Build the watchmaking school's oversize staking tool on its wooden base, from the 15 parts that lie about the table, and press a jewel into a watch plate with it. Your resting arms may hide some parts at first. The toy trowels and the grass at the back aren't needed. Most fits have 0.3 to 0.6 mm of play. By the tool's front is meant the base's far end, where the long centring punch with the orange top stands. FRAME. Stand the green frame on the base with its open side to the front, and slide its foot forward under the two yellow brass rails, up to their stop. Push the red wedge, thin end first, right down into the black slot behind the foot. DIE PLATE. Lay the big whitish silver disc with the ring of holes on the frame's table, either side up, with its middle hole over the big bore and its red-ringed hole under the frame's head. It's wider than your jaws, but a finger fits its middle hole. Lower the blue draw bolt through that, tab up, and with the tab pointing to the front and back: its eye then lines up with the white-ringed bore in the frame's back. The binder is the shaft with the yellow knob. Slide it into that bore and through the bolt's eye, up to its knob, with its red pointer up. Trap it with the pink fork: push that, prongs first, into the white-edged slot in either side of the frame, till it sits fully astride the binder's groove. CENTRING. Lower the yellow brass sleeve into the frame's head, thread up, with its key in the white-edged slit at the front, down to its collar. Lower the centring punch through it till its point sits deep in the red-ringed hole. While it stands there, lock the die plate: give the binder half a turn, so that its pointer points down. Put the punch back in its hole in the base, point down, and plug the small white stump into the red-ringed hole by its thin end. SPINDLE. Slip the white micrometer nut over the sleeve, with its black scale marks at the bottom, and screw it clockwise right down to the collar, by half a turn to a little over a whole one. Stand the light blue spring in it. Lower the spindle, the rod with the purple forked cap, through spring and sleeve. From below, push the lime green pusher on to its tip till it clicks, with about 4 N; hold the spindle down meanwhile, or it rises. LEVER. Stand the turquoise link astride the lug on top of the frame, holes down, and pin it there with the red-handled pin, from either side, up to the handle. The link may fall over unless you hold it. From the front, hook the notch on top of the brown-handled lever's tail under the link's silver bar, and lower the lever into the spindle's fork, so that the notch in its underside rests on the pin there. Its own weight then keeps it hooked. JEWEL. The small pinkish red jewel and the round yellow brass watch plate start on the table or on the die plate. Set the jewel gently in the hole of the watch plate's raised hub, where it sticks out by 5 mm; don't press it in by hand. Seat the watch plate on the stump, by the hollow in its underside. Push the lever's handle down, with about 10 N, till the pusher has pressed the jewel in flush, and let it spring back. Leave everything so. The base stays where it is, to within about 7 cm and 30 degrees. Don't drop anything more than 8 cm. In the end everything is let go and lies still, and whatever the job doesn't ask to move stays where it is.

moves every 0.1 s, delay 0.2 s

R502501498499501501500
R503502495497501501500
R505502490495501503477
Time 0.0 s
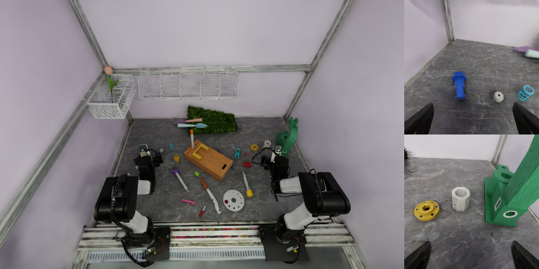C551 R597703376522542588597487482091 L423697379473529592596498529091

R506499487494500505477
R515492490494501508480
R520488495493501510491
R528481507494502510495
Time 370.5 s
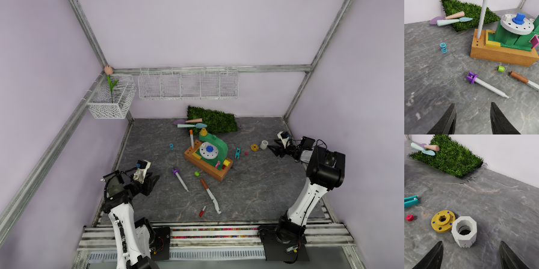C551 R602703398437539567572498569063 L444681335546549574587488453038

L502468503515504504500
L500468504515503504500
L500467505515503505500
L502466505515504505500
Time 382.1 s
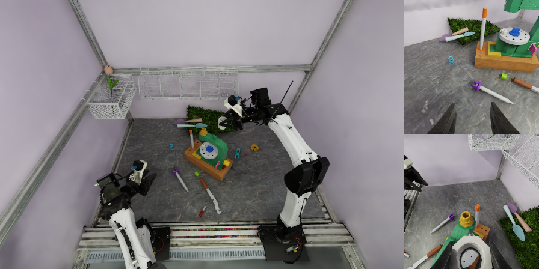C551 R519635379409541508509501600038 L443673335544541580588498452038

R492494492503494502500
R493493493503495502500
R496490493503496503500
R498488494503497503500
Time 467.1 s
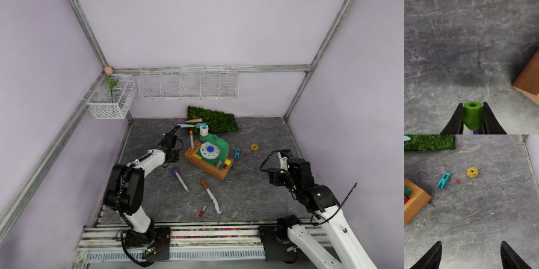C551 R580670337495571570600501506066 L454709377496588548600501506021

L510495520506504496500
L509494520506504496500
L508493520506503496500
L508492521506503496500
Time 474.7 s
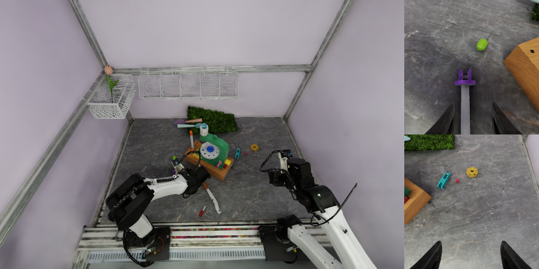C551 R580670337495571570600501506066 L468707352461563567583492555040

L494507492499498506500
L494506492498499506500
L494506492498499506500
L494507492498500507500
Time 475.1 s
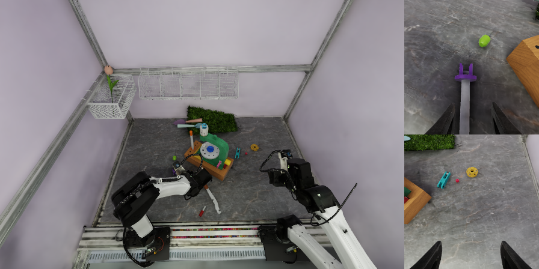C551 R580670337495571570600501506066 L469710351460563567582492557040

L494505493498500507500
L492503494498500506500
L492500495498499506500
L491499496498499506500
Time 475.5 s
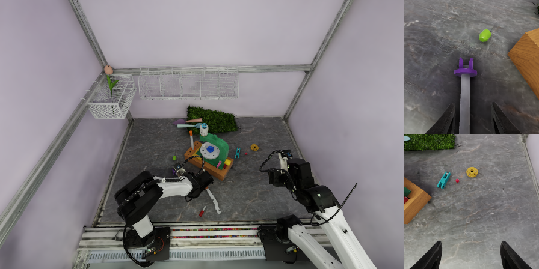C551 R580670337495571570600501506066 L470712349459563566582493557040

L491499496498500506500
L492499497499500506500
L494499497499500505500
L495499498499500504500
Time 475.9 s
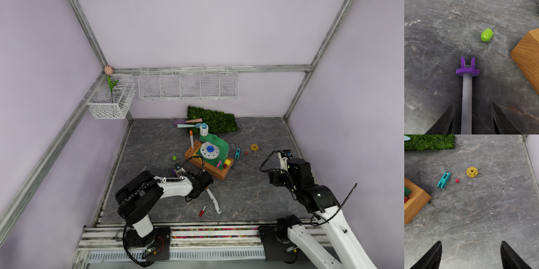C551 R580670337495571570600501506066 L469712349458563566582494557040

L497499499
hold
hold
hold
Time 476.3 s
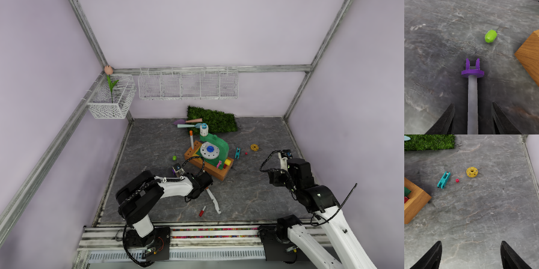C551 R580670337495571570600501506066 L468712348456562565582498557040

hold
L501504507501501499500
L500509513502501498500
L499513514502501498500
L496515513
L498511509
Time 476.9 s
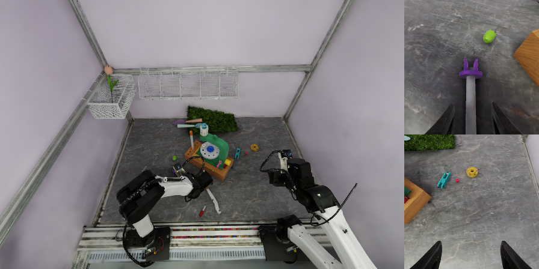C551 R580670337495571570600501506066 L467714350456561566582497557040

L499510508
L499509507
L497511506
L497510505
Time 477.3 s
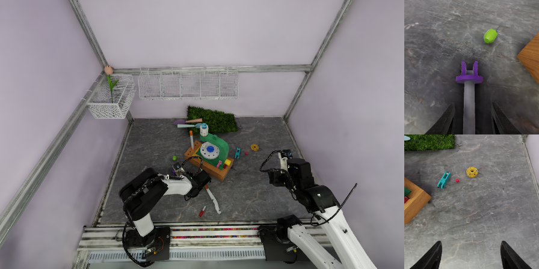C551 R580670337495571570600501506066 L466717352456561566582497557040

L497509503499500499500
L496509502498500500500
L495509500
L496507500
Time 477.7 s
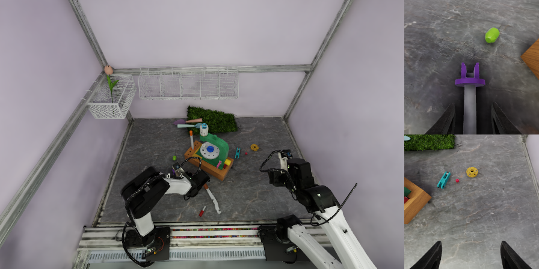C551 R580670337495571570600501506066 L465718353456561566582498557040

L498505500
L499504500
L500504500
L500504500
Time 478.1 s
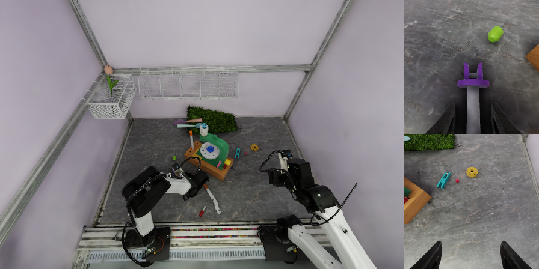C551 R580670337495571570600501506066 L464719353455561566582499557040

L500504500
L501503500
L501502500
hold
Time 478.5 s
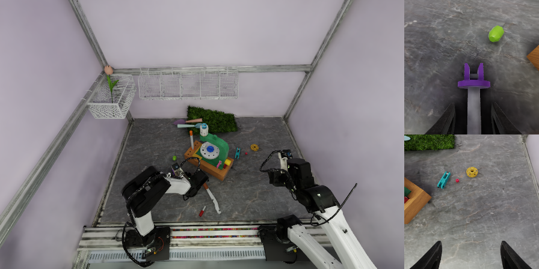C551 R580670337495571570600501506066 L464720353455561566582498557040

hold
L500501500500500500460
L500500499500500500460
L499500500500500501484
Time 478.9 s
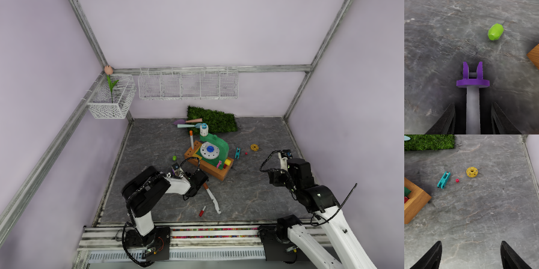C551 R580670337495571570600501506066 L464720353456562565582498557015

L499500499500500501487
L499500499500500501487
L499500499500500501487
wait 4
R493497501501496504500 L499494498499500502490
R486494501501492507500 L498487496497501503490
R478484502503487512494 L503474498500505500490
R472474504506483516494 L509462502502509496490
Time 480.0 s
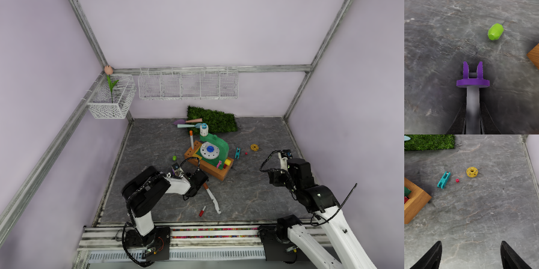C551 R579670337493571570600503507066 L464720353455562565582500557013

R467462508509481519488 L517453504507514490490
R462453511513480520488 L521454502509519487490
R456452513514479521491 L520459499509522487490
R453455513513479521500 L521460499509524487490
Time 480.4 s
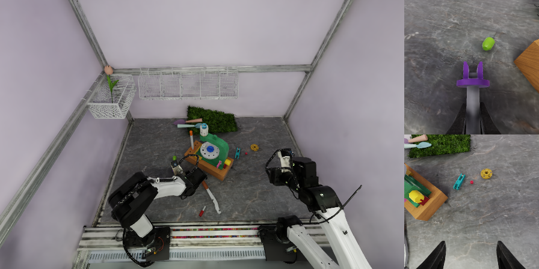C551 R574665337474566570597518518051 L465709352465561571587494549013

R452457513513480521500 L523458500510525486490
R451456512513480522500 L524456500511526486490
R451455511513480522500 L525456499511526486490
R452454510513481522500 L524456499511526486490
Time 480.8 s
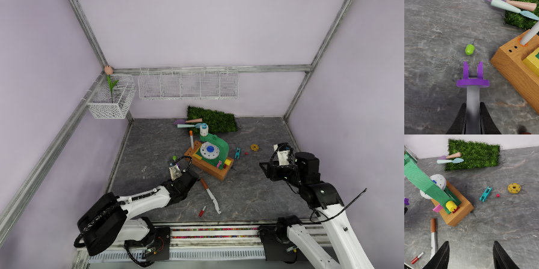C551 R562657340451554568587533536049 L469699349488558580594481527013

R452455509513481522500 L524455499511526485490
R452454507514480522500 L524454497512526485490
R454456506514480522500 L526452496513527484490
R455459506513480522500 L527450494514528484490
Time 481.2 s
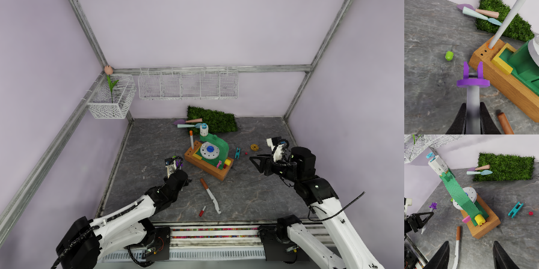C551 R550647343431537562572545553049 L472689347512552584595469506013

R456460505512481522500 L527447494514529483490
R456459504513481522500 L528444492515529482490
R457459502513481522500 L528442491516530482490
R459457500514481522500 L529437489517530482490
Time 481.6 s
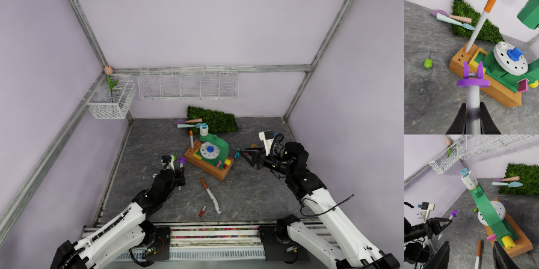C551 R536641346415517549550554568049 L476678345539542582588456482013

R462457500514482521500 L528432489519530481490
R464459500514482520500 L527426488522530481490
R476467497512487515500 L523431490521524484490
R478468496511488515500 L521426488523524484490
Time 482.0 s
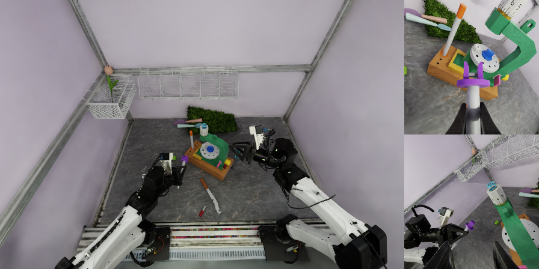C551 R526635348407500538531556577049 L479672344557534575577446465013

R477466496512487516500 L520423487524524483490
R474471497511485517500 L519419489525525482490
R482477497509489513500 L517429489523521485490
R485472494511489514500 L518429488523522485490
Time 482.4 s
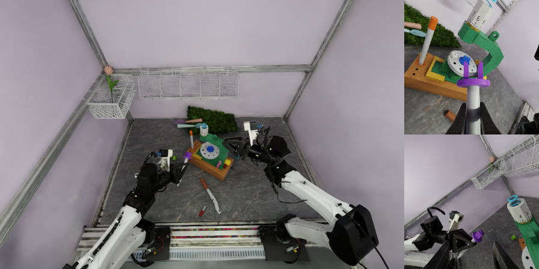C551 R519632350405486527515556581049 L482661342572518567563442448013

R486470491513488515500 L518433489523523485490
R483475493512487516500 L519430491524524484490
R483483495511486515500 L520433494525524485490
R485483494511487516500 L519434494525523485490
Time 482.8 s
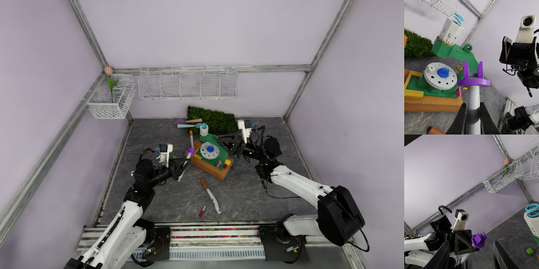C551 R514631351405475517501554584049 L487653343583505555547440435013

R488485494510489513500 L517439493524520487490
R490488495508491510500 L514442491524518488490
R492490496507494507500 L511447489523515490490
R494491497506495505500 L509454487520513492490
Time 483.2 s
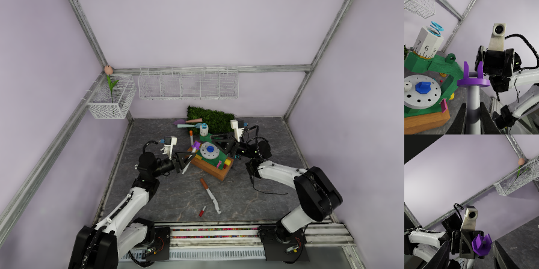C551 R509632352407464506486551585049 L492647347591491540527440425013

R496493496505497503500 L507460488517510494490
R497493497504497502500 L505464491515508495490
R497493497504498501500 L505469494513507496490
R497495498503498501500 L505473496512506496490
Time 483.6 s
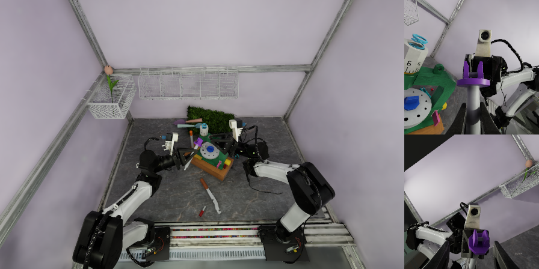C551 R508631352408461504483548586049 L494644347593486534521443420013

R497496498503498501500 L505474496511506496490
R497497499 L504473495511505496490
R497499499 L503471492512505497490
R499500500 L502471490512504497490
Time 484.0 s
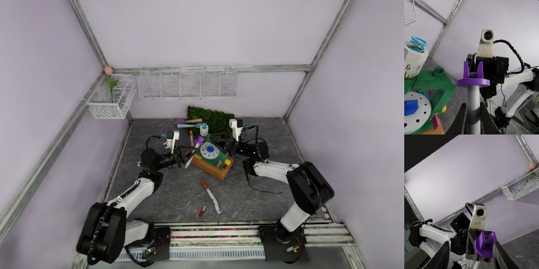C551 R508630352408460502481546587049 L495645350593485533519442421013

L502471489512504497490
L502472490512504497490
L502473489512504498490
L501476491510503498490
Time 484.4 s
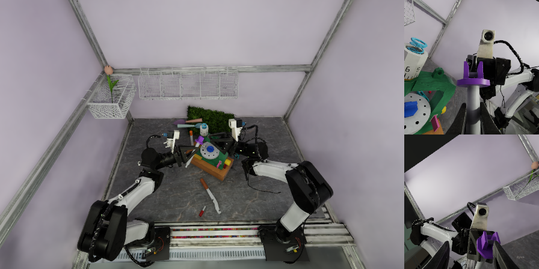C551 R508630351408460501481546587049 L495642349594483531517444419013

L500484492507502499490
L500490494504501499490
L500495497
hold
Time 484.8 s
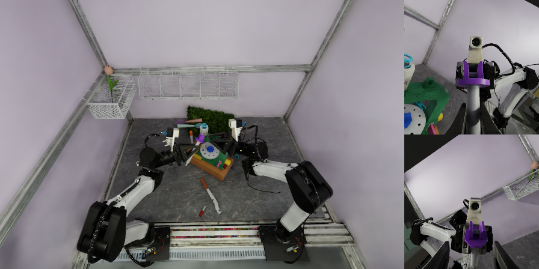C551 R508630351408460501481546587049 L495637347594480527514451414013

hold
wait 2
R493498502500501499500
R486497504499502498500
R482495504
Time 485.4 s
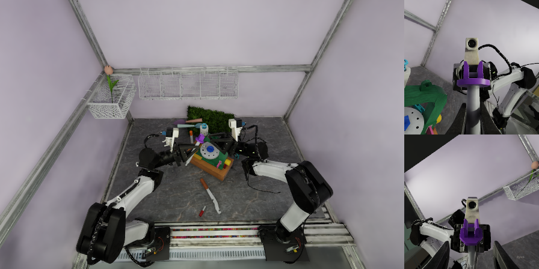C551 R507630351408460500480545587049 L495637346594480527514451414013

R481497504499503499500
R487499505499503499500
R489500506499503499500
R491500506499503499500
